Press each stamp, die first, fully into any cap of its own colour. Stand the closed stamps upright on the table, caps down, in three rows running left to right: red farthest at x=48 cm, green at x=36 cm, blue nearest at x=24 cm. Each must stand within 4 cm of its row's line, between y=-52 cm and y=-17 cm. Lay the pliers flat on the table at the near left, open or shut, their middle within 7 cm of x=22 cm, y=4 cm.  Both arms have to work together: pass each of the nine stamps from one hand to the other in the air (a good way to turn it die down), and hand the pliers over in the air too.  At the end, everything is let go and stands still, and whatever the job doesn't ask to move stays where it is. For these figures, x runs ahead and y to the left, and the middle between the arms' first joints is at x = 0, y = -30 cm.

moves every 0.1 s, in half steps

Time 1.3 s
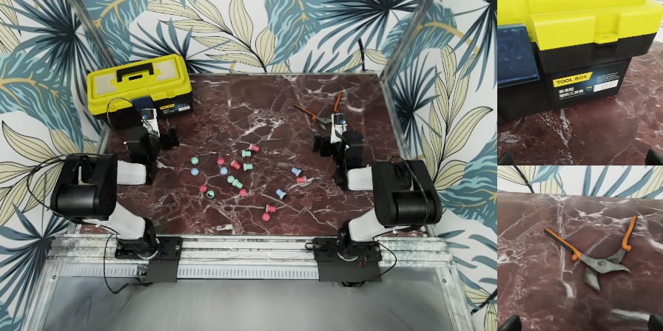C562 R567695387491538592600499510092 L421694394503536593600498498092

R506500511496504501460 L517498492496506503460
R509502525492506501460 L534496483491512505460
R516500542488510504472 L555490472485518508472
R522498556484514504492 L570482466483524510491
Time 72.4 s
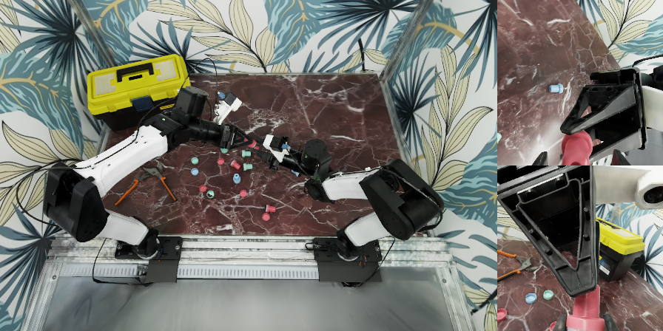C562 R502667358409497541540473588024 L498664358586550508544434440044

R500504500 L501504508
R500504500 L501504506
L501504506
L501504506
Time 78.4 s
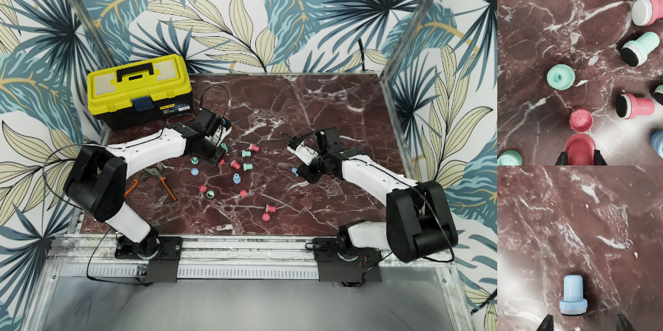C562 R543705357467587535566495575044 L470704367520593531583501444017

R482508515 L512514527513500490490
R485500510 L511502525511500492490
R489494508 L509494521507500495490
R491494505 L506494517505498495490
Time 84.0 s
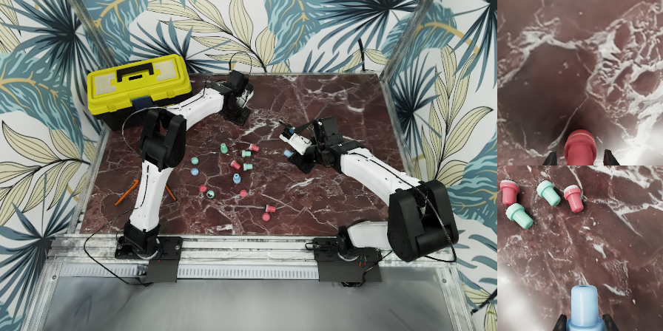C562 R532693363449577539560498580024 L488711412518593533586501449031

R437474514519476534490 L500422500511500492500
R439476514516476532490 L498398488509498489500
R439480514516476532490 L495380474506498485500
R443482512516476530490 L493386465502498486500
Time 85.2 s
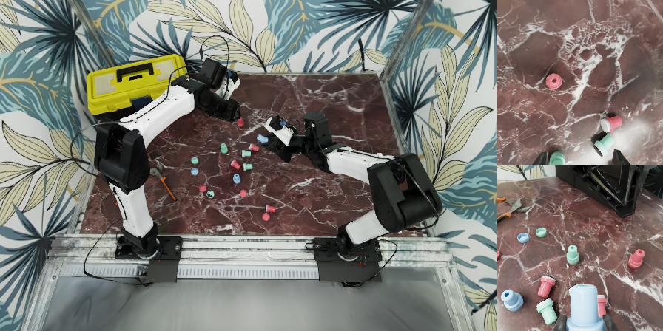C562 R510683371415538536537496593024 L484681394540586533586479453044

R451472509516480530490 L498442442494496471500
R449466509518480532490 L498432440496498468500
R445454511523478535490 L499428436495498464500
R451458511520480532490 L496438440496498470500
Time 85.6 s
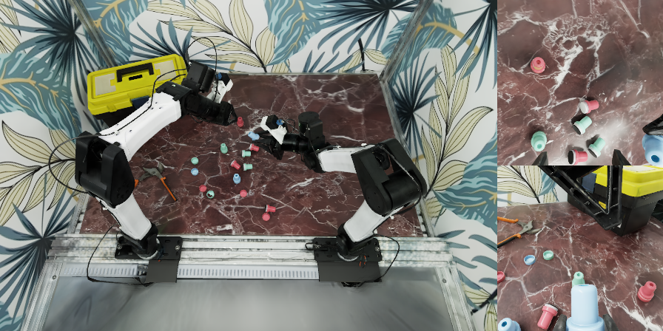C562 R503681373408524530530495595024 L483674385549581532583467456044

R455454512520482530490 L498436444496498470500
R461448513520484528490 L504440451496498472500
R463452511520484526490 L504450451495498474500
R469462508515486522490 L502454455495500476500
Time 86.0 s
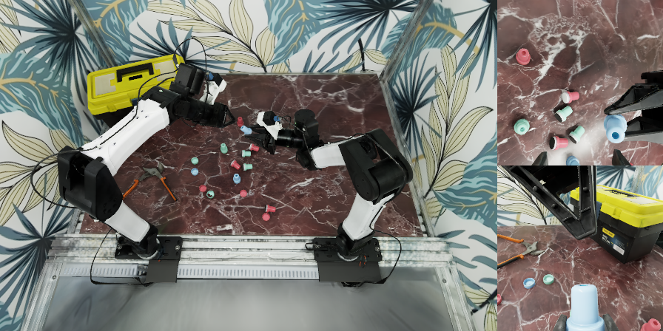C562 R498676375404511526525491596024 L482668379557576531580457458044

R476472503513488518490 L503458461497500478500
R482480500510490515490 L502466471498500484500
R482470502510490513490 L511466476498500484500
R480460505510490513490 L517464478498500484500
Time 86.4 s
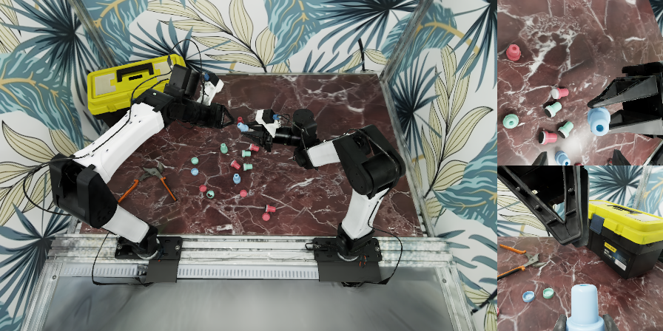C562 R495672376403503523522488597024 L482665376561573531578452459044

R484466504508492511490 L517466479500500486500
R490484501503494508490 L512468484501502490500
R494502497 L510472485503502492500
R496508499 L510476485503504492500
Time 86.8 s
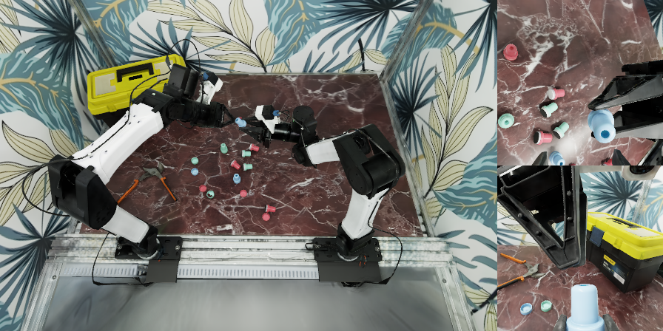C562 R494668377402499521521486597024 L483664376562572531577450461044

R496508499 L510476485503504492500
R496510501 L510476485503504494500
R496508501 L508480487503504494500
L507488489
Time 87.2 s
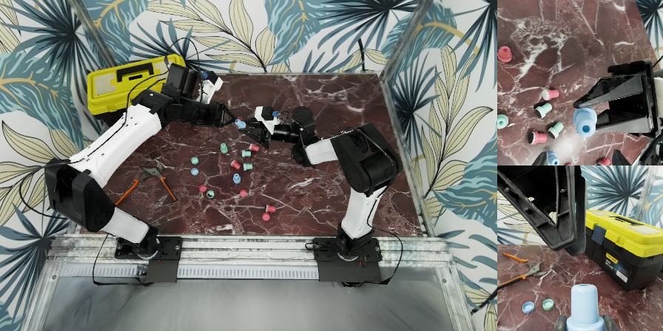C562 R493670376402499520520488597024 L484661374565570531575448459044

L503496496
R500496500 L502504498
L500506500
L500506500
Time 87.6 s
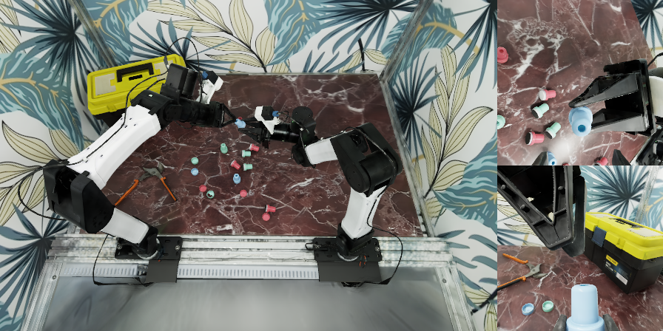C562 R493669376402498519520487597024 L484660374566569531575448459044

L500504500
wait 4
L511512509
R500504500 L524520515
R500504500 L522520513
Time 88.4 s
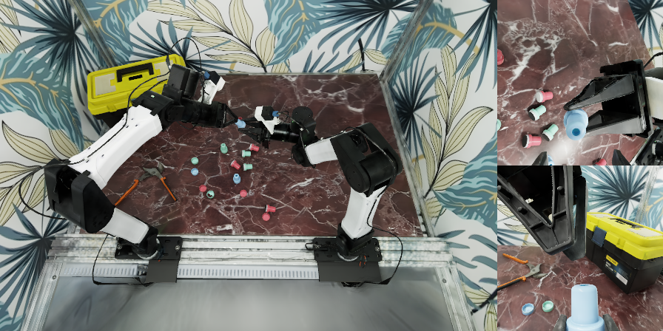C562 R493669376402498519519487597024 L486660374567568531574447458044

R500504500 L514522514
R500504500 L502516514499496504500
R500504500 L498512512499496504500
L497512510499496504500
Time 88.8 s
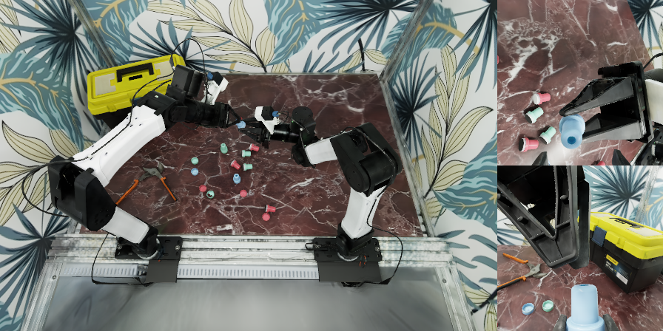C562 R493670376402499519519487597024 L487661374567568530573447458044

L497512510499496504500
L497510508
L499504506
L507508509
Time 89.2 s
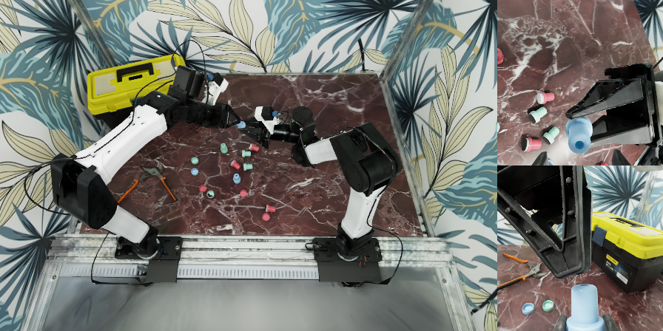C562 R493670376402499519519487597024 L487663375565570531575448459044

L518516512
L522518511
L519516508
L511508505
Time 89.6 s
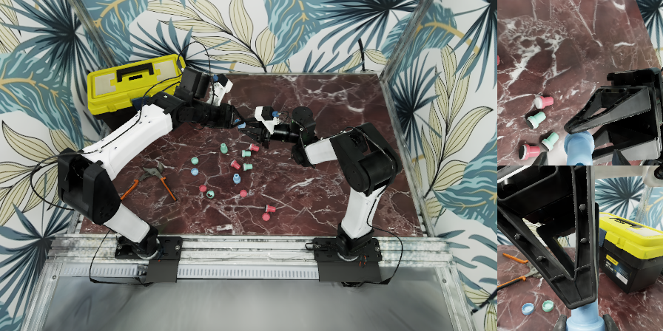C562 R493670376402499519519487597024 L490666377565570531575448459044

L504502503
hold
L500506498
L500504498
L500506498
L500506498
L500506498
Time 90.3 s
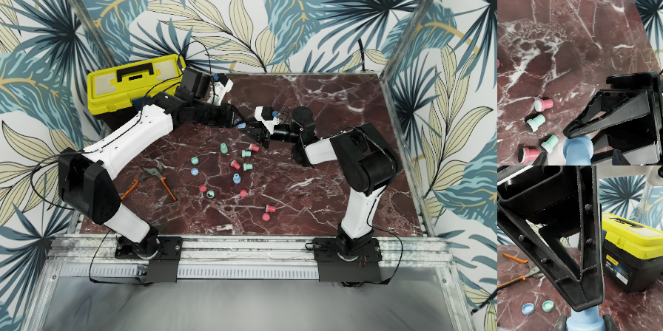C562 R493670376402499519519487597024 L490666377565569531575448459044

L500504498498500500460
L500502498498500500460
L500502498500500500479
L502500498500500500484
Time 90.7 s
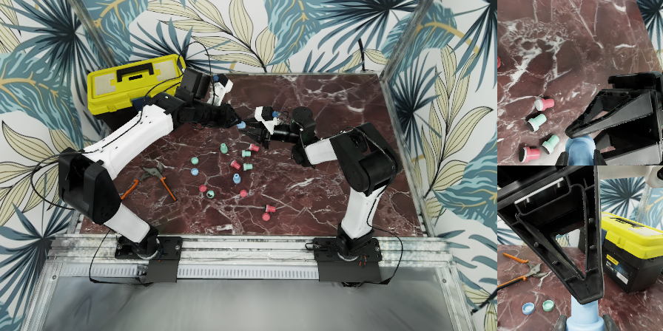C562 R493670376402499519519487597024 L490666377565570531575448460017

L502500498500500500484
L502498498500500500484
R500498500502500500521
R500498500502500500521
R500498500502500500518
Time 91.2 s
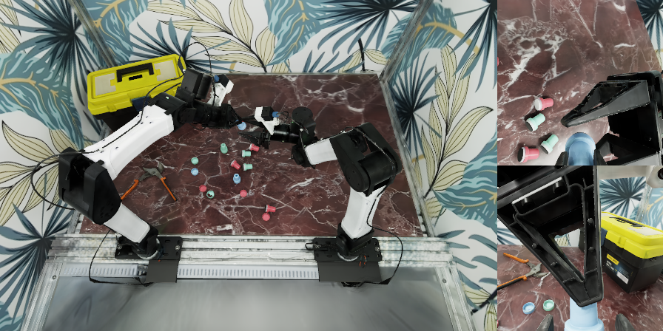C562 R493670376402499519519487597044 L491666377565570531575448459017

hold
R520504497 L490492499
R538508495 L483484496
R556512482499500492500 L470496490499500506490
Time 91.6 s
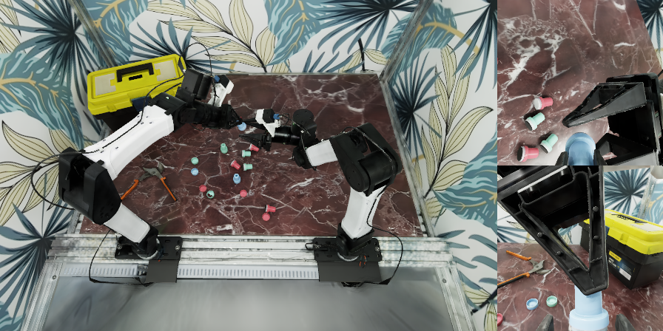C562 R495673375402500519519489598044 L490667376564570530575448460017

R567508473498498486500 L460504485500500512490
R556508452496496472500 L449514479502500518490
R542514438493492463500 L436522476503500524490
R529534430485490452500 L430528475503500526490
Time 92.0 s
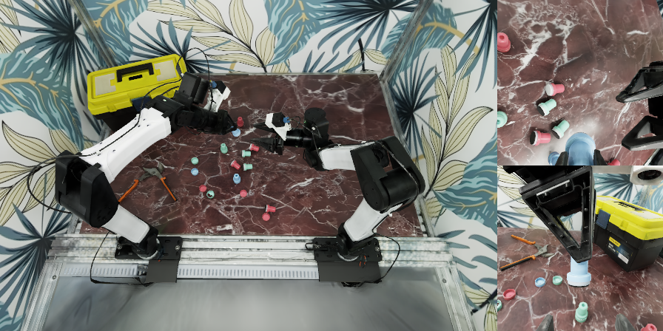C562 R503671370403511520518485597044 L485671373559575529579453460017

R526560426476492445500 L428530477504500528490
R522574424472492441500 L426532476504500530490
R520570427474494439500 L428532475504500530490
R521560429478496440500 L428530475504500530490
